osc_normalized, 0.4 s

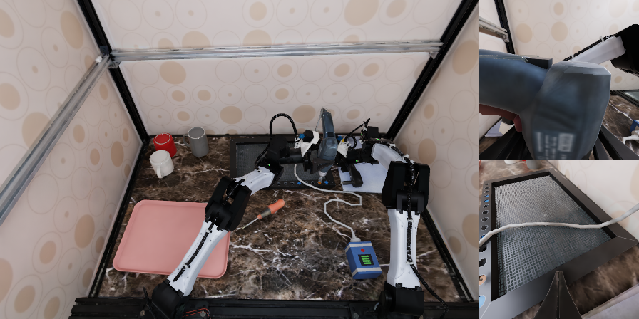R 568 -248 33, 32 74 -59, 91 -40 -1, 0. L 467 -195 193, -2 -99 13, -100 1 -4, 76. Camera -143 84 877, 65 3 -76, 2 -100 -3

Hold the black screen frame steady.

[0.000, 0.000, 0.000, 0.000, 0.000, 0.000, 1.00, 0.000, 0.000, 0.000, -0.002, 0.003, 0.000, 0.23]
